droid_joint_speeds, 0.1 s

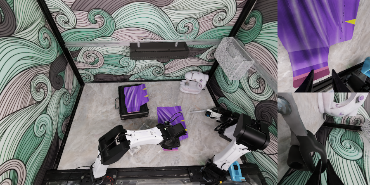R joints -36 107 30 60 -22 -99, 382 -509 83, 94 -23 -26, 27 -2 96, 10. L joints -69 113 82 -35 3 -71, 153 -132 66, 10 -39 -92, -1 -92 39, 37. Camera -116 75 884, 64 -1 -77, -2 -100 -1

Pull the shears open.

[0.02, 0.15, -0.11, -0.05, 0.05, 1.39, 1.00, 0.12, -0.06, -0.05, 0.43, 0.07, 0.58, 0.62]
